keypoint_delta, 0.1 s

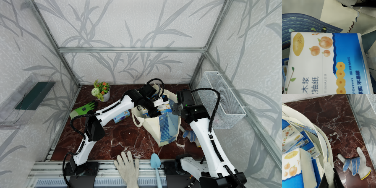R 238 608 398, 16 79 60, 97 -3 -23, 8. L 125 664 402, 70 71 -9, 11 -23 -97, 78. Camera 881, 0 76 65, 100 0 0

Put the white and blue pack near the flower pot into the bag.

R500500500507500499493501502 L499496501501501508502497495
